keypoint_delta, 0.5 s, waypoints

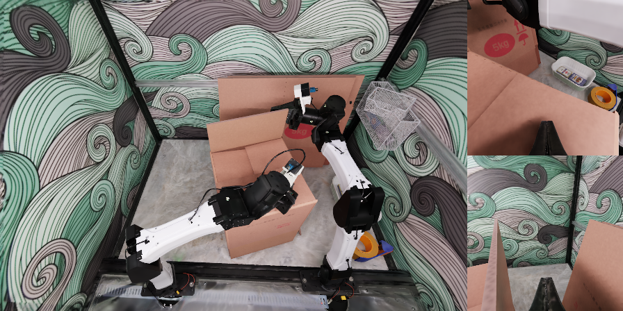R 133 444 572, -98 -11 17, 17 -1 98, 0. L 162 537 320, 68 45 59, 66 0 -76, 0. Camera 911, -2 77 64, 100 2 0

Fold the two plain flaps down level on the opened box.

R500502502500501499500501499 L496509505499503499499504499
